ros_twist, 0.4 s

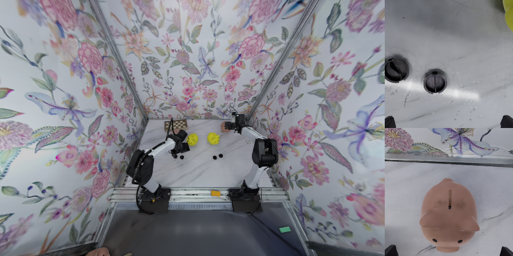R 529 -292 156, 75 2 -67, 3 -100 0, 93. L 284 141 99, 19 -11 -98, 28 -94 16, 93. Camera -133 55 885, 65 0 -76, 0 -100 0

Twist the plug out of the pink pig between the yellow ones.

right_twist: {linear: {x: 0.000, y: 0.001, z: -0.001}, angular: {x: 0.00, y: -0.01, z: 0.00}}
right_gripper: {position: 0.094}
left_twist: {linear: {x: -0.002, y: 0.001, z: 0.000}, angular: {x: 0.01, y: 0.01, z: 0.00}}
left_gripper: {position: 0.094}
